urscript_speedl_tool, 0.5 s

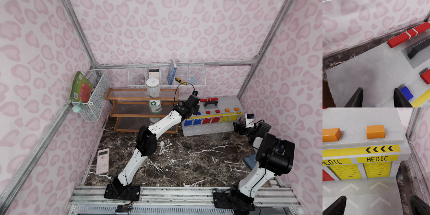R 520 807 551, -6 40 91, 100 4 4, 83. L 184 699 635, 34 56 75, 91 1 -42, 39. Camera 898, -4 74 67, 100 5 0

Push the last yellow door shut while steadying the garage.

speedl(in_tool([-0.008, -0.059, -0.108, 0.00, 0.01, 0.00]), a=5) # right
rq_move(1) # right
speedl(in_tool([-0.044, 0.001, -0.079, -0.01, 0.03, -0.01]), a=5) # left
rq_move(1) # left
